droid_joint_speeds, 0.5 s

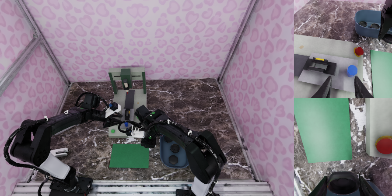R joints 45 99 73 -57 -7 -43, 221 -49 93, -1 18 -98, 100 -1 -1, 47. L joints -10 90 51 -15 49 48, 324 112 123, 21 -82 -53, -96 -26 1, 39. Camera -123 -116 898, 62 10 -78, 12 -99 -3

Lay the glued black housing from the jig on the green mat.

[0.18, 0.35, 0.18, -0.01, 0.16, 0.22, 0.61, 0.00, 0.02, 0.02, -0.03, 0.01, 0.03, 0.58]
